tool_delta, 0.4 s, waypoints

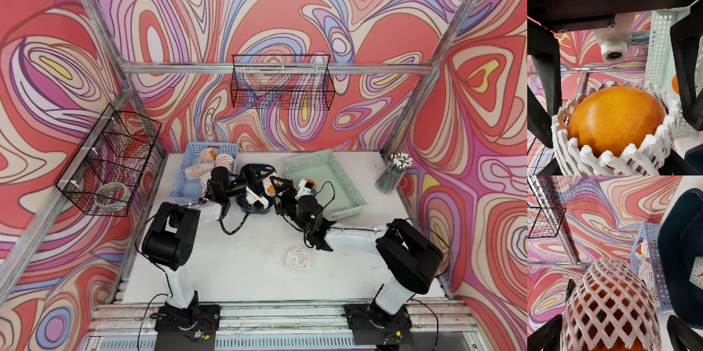R 34 676 499, -56 6 83, 5 100 -4, 91. L 19 670 535, 94 0 34, -2 100 3, 70. Camera 885, 0 77 63, 100 0 0

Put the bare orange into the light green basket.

R501493501503499499501 L500500500500500500490
